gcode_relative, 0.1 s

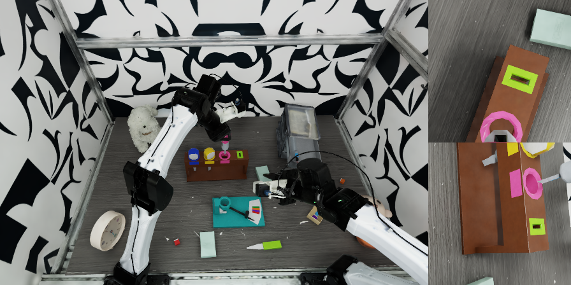R 263 -105 216, 59 56 -58, 72 -5 69, 29. L 429 23 252, 22 -48 -85, -93 -36 -3, 40. Camera -124 68 889, 63 -1 -78, -1 -100 0

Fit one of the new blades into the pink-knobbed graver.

T1 G91 G1 X0.0 Y0.0 Z0.0 A0.0 B0.0 C0.0 S30.7
T2 G91 G1 X0.5 Y-0.4 Z-1.5 A0.0 B0.0 C0.0 S0.0
